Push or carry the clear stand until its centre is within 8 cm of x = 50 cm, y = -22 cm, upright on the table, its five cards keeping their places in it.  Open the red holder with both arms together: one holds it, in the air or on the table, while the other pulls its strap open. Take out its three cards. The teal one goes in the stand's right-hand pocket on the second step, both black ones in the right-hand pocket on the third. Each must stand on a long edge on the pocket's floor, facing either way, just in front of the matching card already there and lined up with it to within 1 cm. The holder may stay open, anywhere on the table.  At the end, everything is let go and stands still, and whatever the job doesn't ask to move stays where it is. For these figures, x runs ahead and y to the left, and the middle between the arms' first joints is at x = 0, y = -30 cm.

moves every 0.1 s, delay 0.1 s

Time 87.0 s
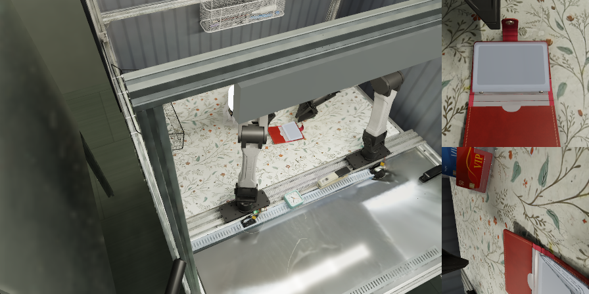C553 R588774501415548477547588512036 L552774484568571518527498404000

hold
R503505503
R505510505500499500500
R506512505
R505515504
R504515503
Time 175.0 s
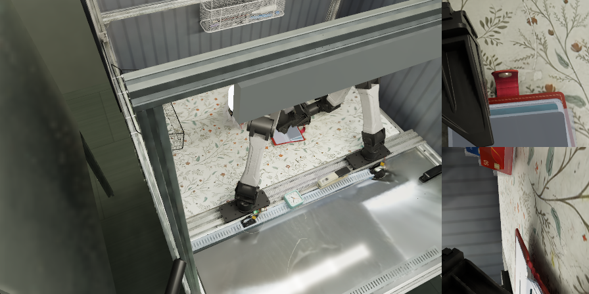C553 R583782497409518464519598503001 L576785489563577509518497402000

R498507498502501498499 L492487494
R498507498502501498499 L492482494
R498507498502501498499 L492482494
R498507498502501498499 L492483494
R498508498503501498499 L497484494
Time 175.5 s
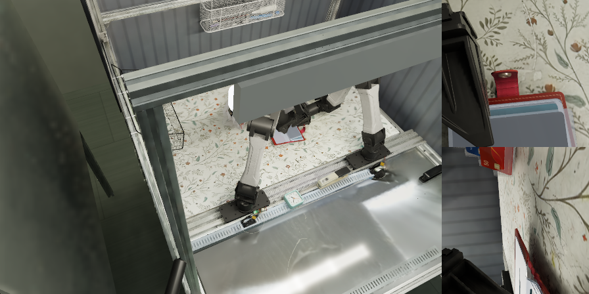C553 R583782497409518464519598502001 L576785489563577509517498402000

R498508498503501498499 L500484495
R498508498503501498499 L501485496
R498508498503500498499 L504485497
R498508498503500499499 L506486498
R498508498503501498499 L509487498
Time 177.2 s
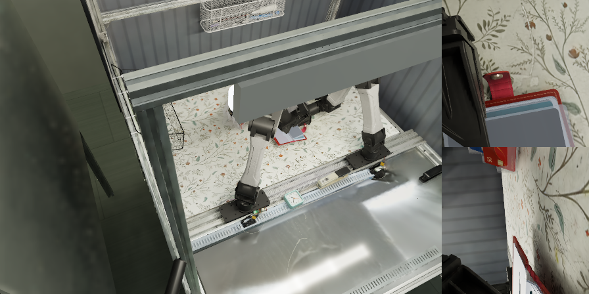C553 R584781496409516462518598500001 L578783488560579509520496402000

R496511499505502497499 L503492503503501498500
R496511499505502497499 L502492503503501498500
R496511499505502497499 L502493503502500498500
R496511499506502497499 L502493503502500498500
R495511499506502497499 L502494503502500498500
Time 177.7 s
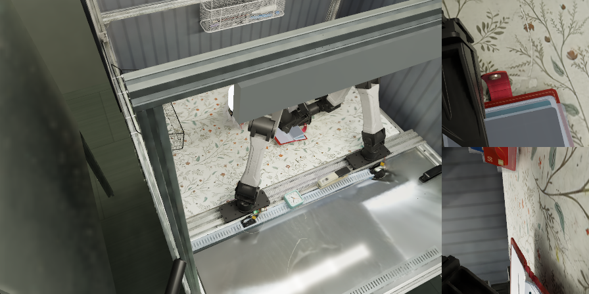C553 R584781496409516462518598499002 L578783488560579509519496402000

R495511499506502497499 L501496503
R495512499506502497498 L501497503
R495512499506502497498 L501497503
R495512499507502497498 L501498503
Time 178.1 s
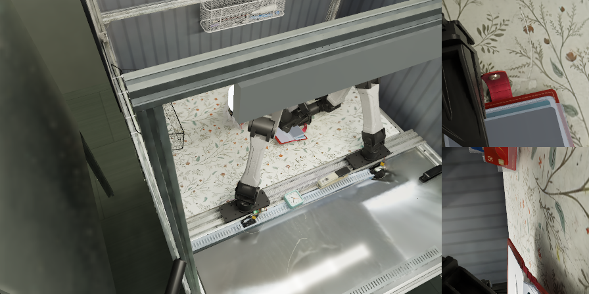C553 R584781496409516461518598498003 L578782488560579509519496402000

R495512499507502497498 L501498503
R495512499507502497498 L501498503
R495512499507502497498 L501498503
R495512499507502497498 L501498503
R495512499507502497498 L501498503
R495512499507502497498 L501498503
R495512499507502497498 L501498503
R495512499507502497498 L501498503
R495512499507502497498 L499501502
R495512499507502497498 L498503501
R495513499507502497498 L495505500
R495513499507502497498 L493507499
R495513499507502497498 L489507498
R495513499508503497498 L486507496
R494513500508503497498 L486507497
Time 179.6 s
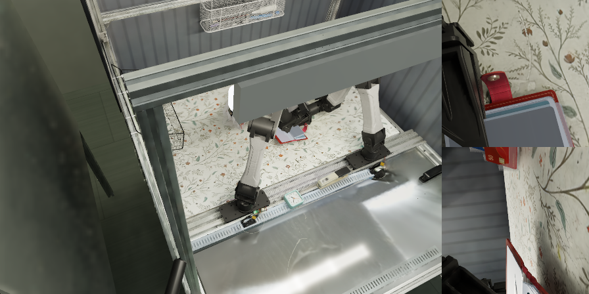C553 R584780496409515461518598498003 L578781488562578510518498402000

R494513500508503497497 L484508495
R495514500508503497497 L482510494
R495514500509503497497 L481510493
R495514500509503497497 L479511491498499503500
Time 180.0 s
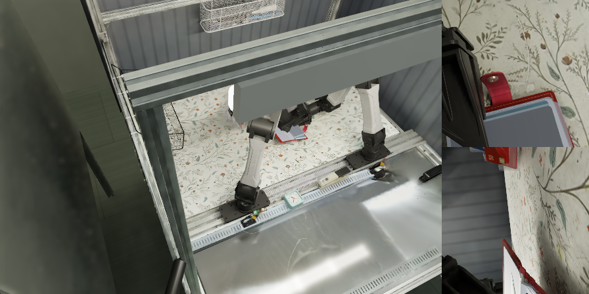C553 R584780496409515461518598497004 L578780488564576511517499401000

R494514500509503497497 L476511490497498503500
R494513500507503497500 L469524482491496508500
R494512500506503497500 L461548470481494514500
R494511501506503497500 L459565464475493517500
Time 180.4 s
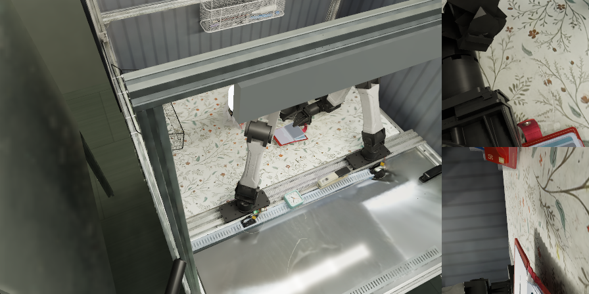C553 R584781496409516461517599500001 L582766495575563522513518402000

R495511501506503497500 L459568461473492518500
R495511501505502497499 L460568461473492519500
R495511500505502497500 L459569461473492519500
R495510501505502497500 L461567461473492519500
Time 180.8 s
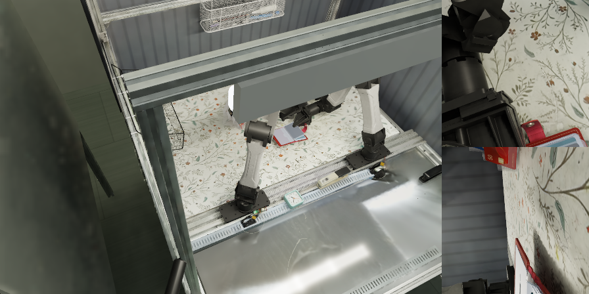C553 R584781496409516462517599501001 L581768495574563522514517403000

R495510501505502497499 L466560462475494517500
R495510501504503497500 L474545466479495515500
R495510501504503496499 L482525474485497511500
R495510501504503496500 L488510482491498507500
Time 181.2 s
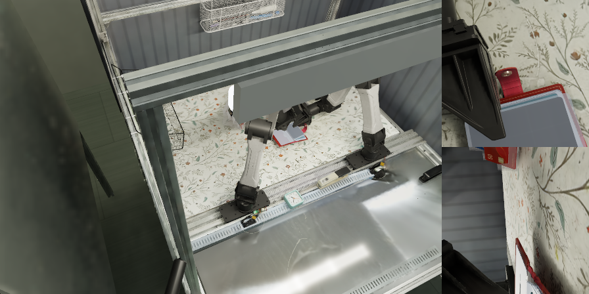C553 R584781496409516462517599501001 L574782489565574514518503402000

R495510501504503496499 L493504487493499504500
R495510501504503496499 L496502490495500502500
R495510501504503496499 L498500493496500501500
R495510501504503497499 L500499497
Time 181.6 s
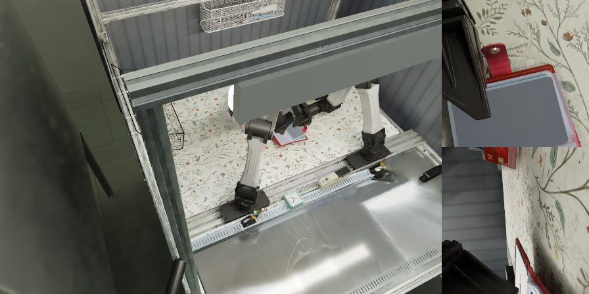C553 R584781496409516462517599501001 L572783486562578510519498402000

R495510501504503496499 L501498500
R495510501504503496500 L502497502
R495510501504502496500 L502496503
R495510501504502497500 L502497504
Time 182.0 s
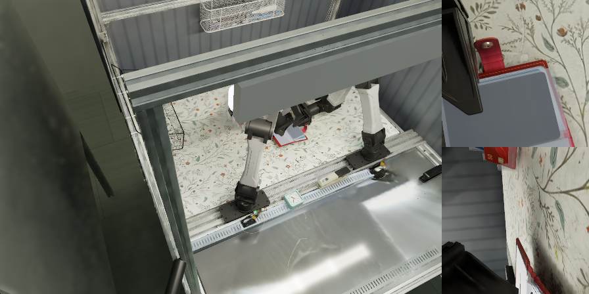C553 R584781496409516462517599501001 L571783485562578509519497402000

R495510501504503496500 L502497503
R494509501503503496499 L502497503
R494509501503503496500 L502498502
R494509501503503496499 L502498502
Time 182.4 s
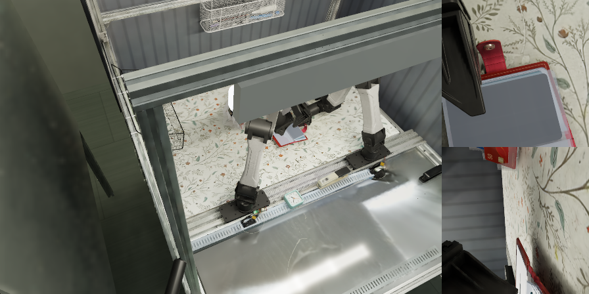C553 R584782496409516462517599502001 L572783485562578510519497402000

R494509501503503496499 L502499501
R494509501503503496499
R494509501503503496499
R495509501503503496500 L501492501
R494509501503503496500 L502485501
R496506503504504497499 L506484507
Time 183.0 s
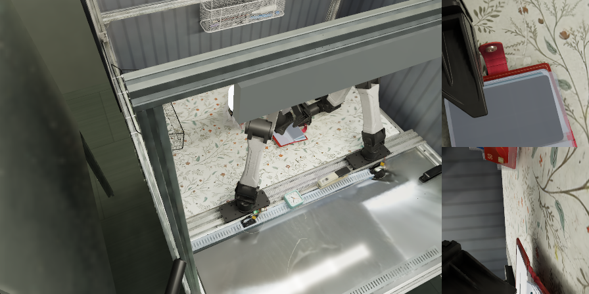C553 R584782496409516462517599502001 L572782486562578510519498402000

R498504505505506497500 L509486510
R499503507506508497500 L510492511
R500502509505510497500 L509501508497500501500
R501500509504510497499 L508509502495500501500
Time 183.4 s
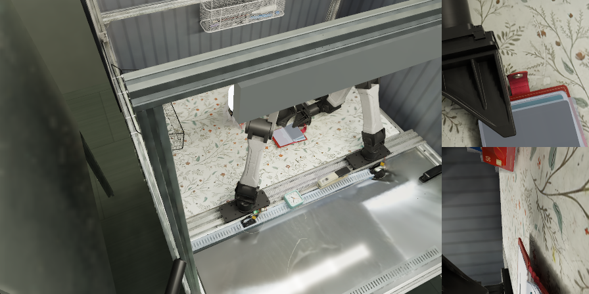C553 R584783496408519465518598505001 L575776493564576514519503402000

R502499509502508498499 L505510497494500502500
R502498510502510498499 L502508495495500502500
R503498512501511499499 L501505494496500501500
R503499514502513499499 L500505494497500501500
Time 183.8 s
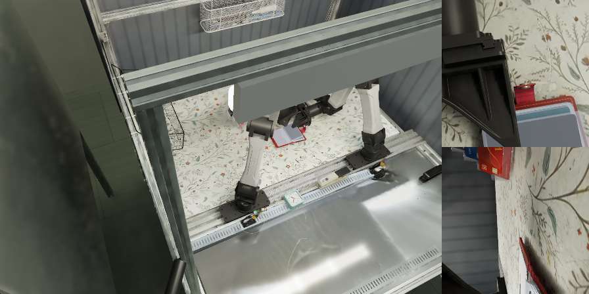C553 R584783497407520470519598505001 L576777494563576513518501402000

R503498516501514499499 L500505494497500501500
R503500515501512499499 L500505494497500501500
R502502514502510500499 L500505494497500501500
R502503511502508500499 L500505495497500501500
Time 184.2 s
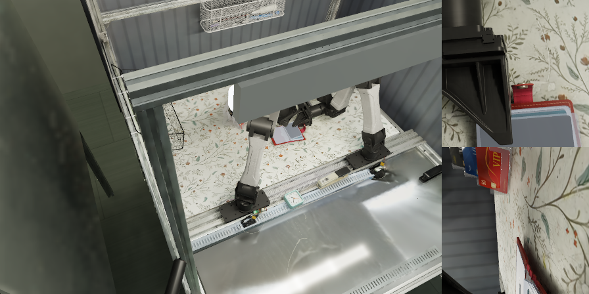C553 R584783498405520476520598502001 L576777493563577512518500402000

R502502510502506500499 L500504496
R502503510502506499499 L500503498
R502503510502506499499
R502503509502506498499
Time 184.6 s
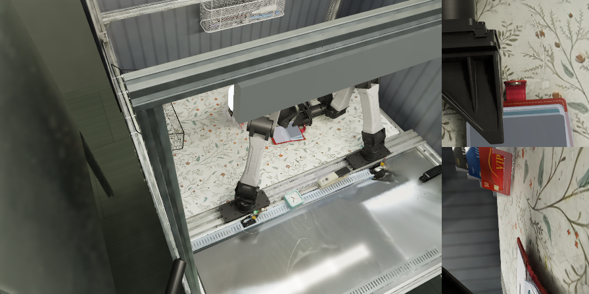C553 R584783498404519477519598502001 L576778492562577510518498402000

R502503509502505498499
R502503509502505498499
R502503508501504499499
R502503508501504499499
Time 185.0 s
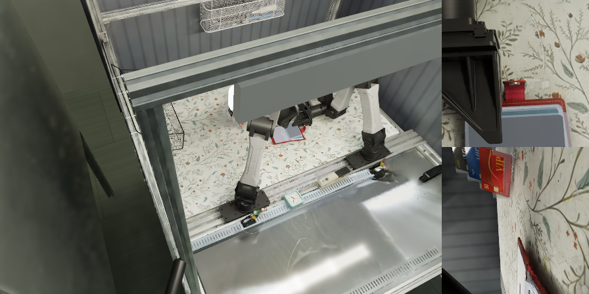C553 R584783499404519478519598503001 L576778492562577510518498402000

R502502508501504499499
R502502506501503499499
R502502505501503499499
R502502504501503499499
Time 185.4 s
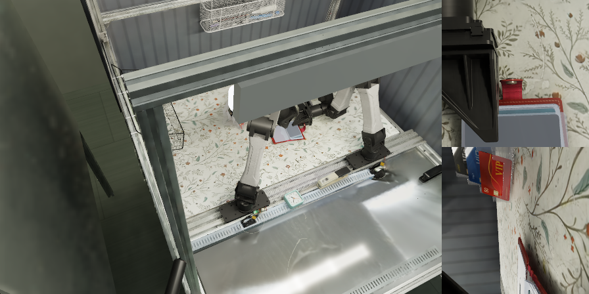C553 R584783500404519480519598502001 L576778492562577510518498402000

R502502504501503499499
R501502504
R501502503
R501502503
R501502503
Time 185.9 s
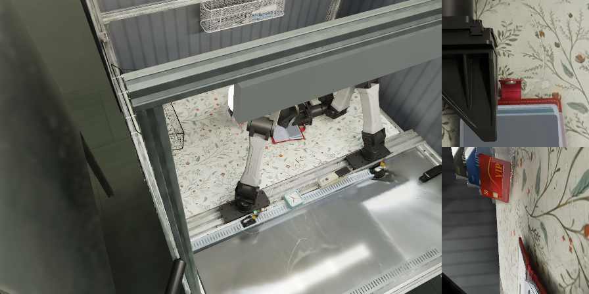C553 R584783500404520481520598503001 L576778492562577510518498402000

R501502502
R501501502
R501501501
R501501501
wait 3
L504501501
L509503501500499500500
L513504502
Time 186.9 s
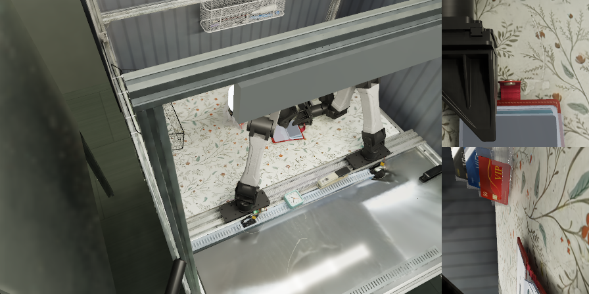C553 R584783500404520482520598503001 L577779492562577510518498402000

L515505502501498500500
L510503503
L505500504
L500504504
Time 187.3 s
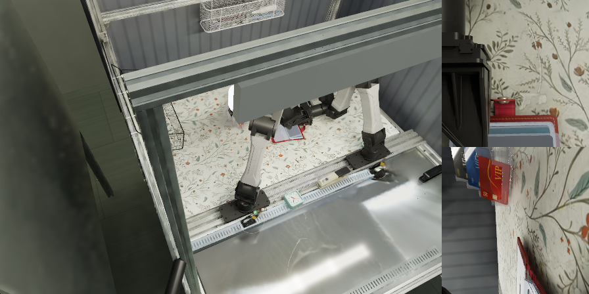C553 R584783500404520482520598503001 L581780492562578510518498402000

L498508503
L498513502
L497516500
L497514498
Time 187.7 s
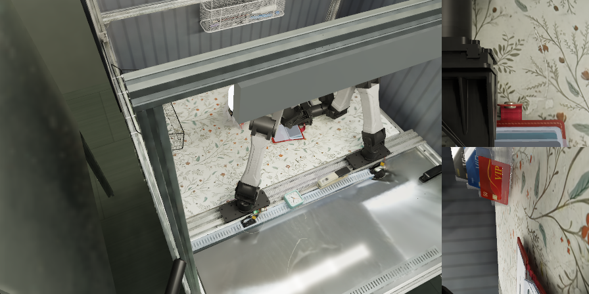C553 R584783500404520482520598503001 L582781494563577512519500402000

L496512496
L496508496
L496509496
L495512495
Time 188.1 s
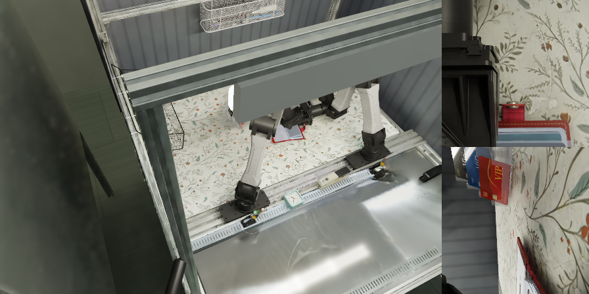C553 R584783500404520482520598503001 L582782494563577512519500402000

L495515495
L495516494
L495516495
L495517495
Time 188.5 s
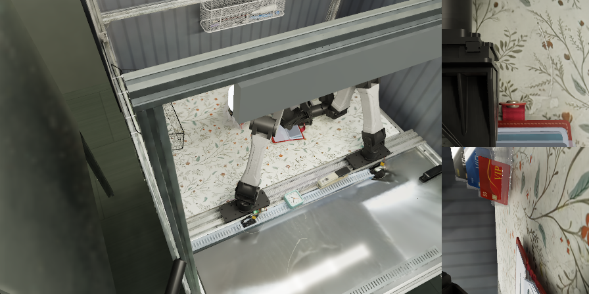C553 R584784500404520482520598504001 L582784494563577512519500402000

L494516495
L494515495
L494515495497499501500
L495514494497499501500
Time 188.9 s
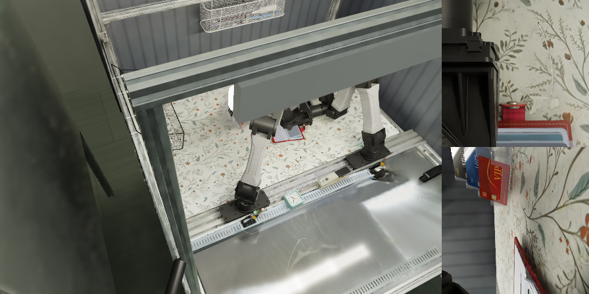C553 R585784500404520482520598505001 L582784494563577513519500402000

L495514494
L496514494497500501500
L496512494497500502500
L496511494497500502500
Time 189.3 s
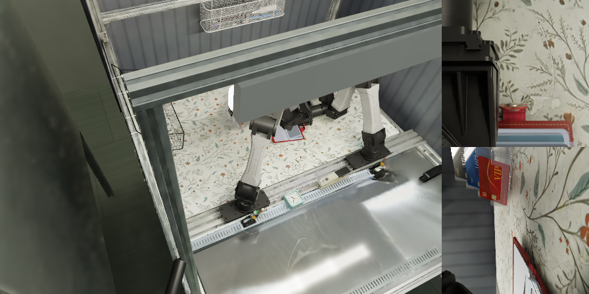C553 R585784500404520482520598505002 L582785494564576513520501402000

L495511494497500502500
L495511494497499502500
L496510493497500502500
L496510493497500503500
L495510494497500503500
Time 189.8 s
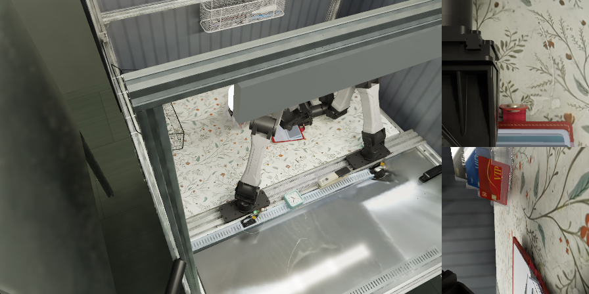C553 R585784500404520482520598505003 L582785494564575513519501402000

L494510494497499503500
L494510494497499503500
L494510494496499503500
L494510494497499503500
L494510494497499503500
R500499501498500499514 L495510494497499503500
R500499501498500499505 L494510494497499503500
L494510494497499503500
R500499501498500499494 L495505494497500503500
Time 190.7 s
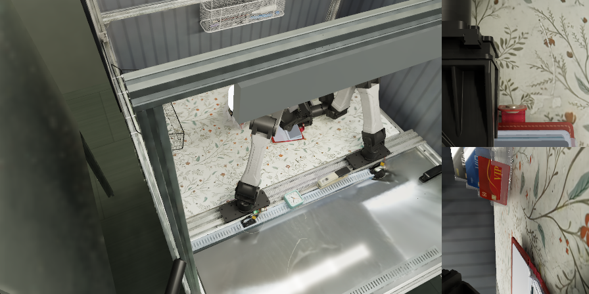C553 R585784500404520482520598505010 L582786494564575513520501402000

L495505494497500503500
L495505494497500503500
L495505494497500503500
L496505494497500503500
L495505494497500503500
R497499500 L495505494497500503500
R494500499 L496505494497500503500
R491500499 L495505494497500503500
R488500498 L495505494497500503500
R488500498 L496505494497500503500
R485500499 L495505494497500503500
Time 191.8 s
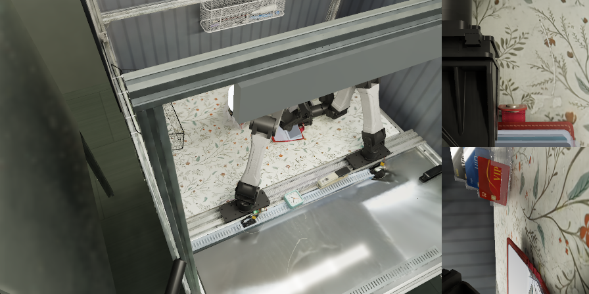C553 R585784501404520483520598505007 L582786494564575513520501402000

R483500499 L496505494497500503500
R483501499 L496505494497500503500
R483501499 L496505494497500502500
R484501498 L496505493496500502500
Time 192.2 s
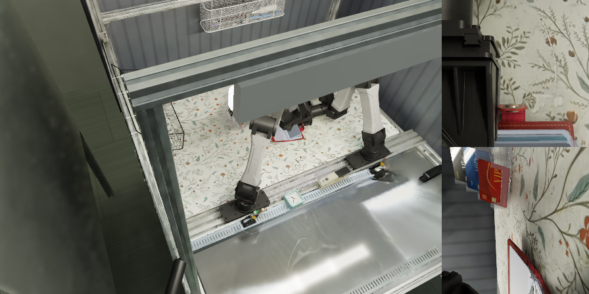C553 R584784501404520483520598504007 L582786494564576514520501402000

R484501498499500499495 L497505493496500502500
R485501498499499499495 L497505493496500502500
R485501497499499500494 L498505492496500502500
R486500497498498500495 L498504492496500501500
